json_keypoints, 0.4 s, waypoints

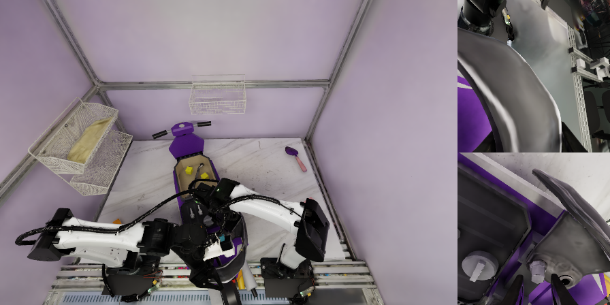R 116 -63 148, 0 0 -100, -58 -81 0, 29. L -60 -55 190, -43 -70 -57, -79 -1 61, 49. Camera -142 -89 869, 65 2 -76, 2 -100 -1
{"right": {"points": [116.5, -62.8, 268.1, 130.6, -43.1, 148.1, 102.2, -82.5, 148.2]}, "left": {"points": [-8.0, 29.1, 258.8, -87.2, -54.8, 211.1, -32.3, -54.4, 169.2]}}

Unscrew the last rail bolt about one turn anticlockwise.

{"right": {"points": [117.1, -63.5, 262.7, 130.5, -43.4, 142.7, 102.1, -82.7, 142.7]}, "left": {"points": [-8.4, 28.9, 258.0, -80.8, -55.0, 205.1, -39.5, -54.8, 173.8]}}
